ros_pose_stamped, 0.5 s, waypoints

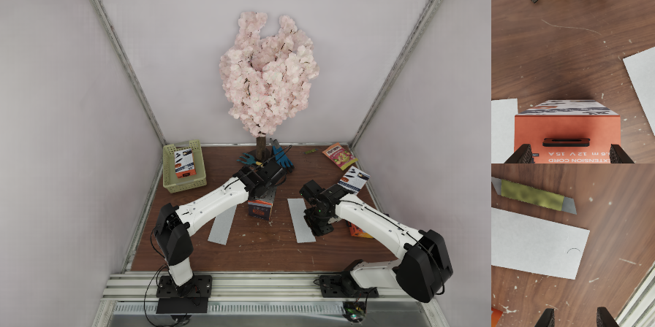R 180 -191 112, -1 -1 -100, -95 -31 1, 35. L 299 7 199, 46 -14 -88, -31 -95 -1, 60. Camera -120 59 887, 64 2 -77, 0 -100 -2
right_pose: {position: {x: 0.1801, y: -0.1914, z: 0.1118}, orientation: {x: 0.809, y: -0.588, z: -0.004, w: 0.006}}
right_gripper: {position: 0.0348}
left_pose: {position: {x: 0.2988, y: 0.0067, z: 0.1993}, orientation: {x: 0.957, y: -0.152, z: 0.244, w: 0.035}}
left_gripper: {position: 0.0603}

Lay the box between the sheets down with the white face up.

right_pose: {position: {x: 0.1801, y: -0.1914, z: 0.1118}, orientation: {x: 0.809, y: -0.588, z: -0.004, w: 0.007}}
right_gripper: {position: 0.0347}
left_pose: {position: {x: 0.2999, y: 0.0082, z: 0.1816}, orientation: {x: 0.961, y: -0.154, z: 0.229, w: 0.032}}
left_gripper: {position: 0.0602}
